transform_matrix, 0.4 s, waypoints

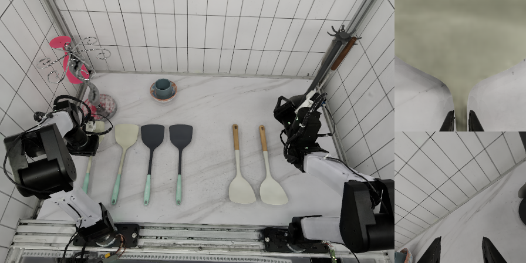R 417 -279 206, 98 -1 -20, -13 -77 -63, 38. L 279 422 35, 6 1 -100, 3 -100 -1, 13. Camera -126 30 850, 54 -1 -84, 2 -100 2
right matrix: 0.147 -0.131 0.980 0.417 -0.643 -0.766 -0.006 -0.279 0.752 -0.629 -0.197 0.206; gripper: 0.038
left matrix: 0.998 0.031 0.060 0.279 0.031 -0.999 0.008 0.422 0.060 -0.006 -0.998 0.035; gripper: 0.013

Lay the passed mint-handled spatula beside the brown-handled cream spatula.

right matrix: 0.148 -0.130 0.980 0.417 -0.642 -0.767 -0.005 -0.280 0.752 -0.629 -0.197 0.206; gripper: 0.039
left matrix: 1.000 0.008 -0.023 0.264 0.007 -1.000 -0.010 0.418 -0.023 0.009 -1.000 0.017; gripper: 0.000
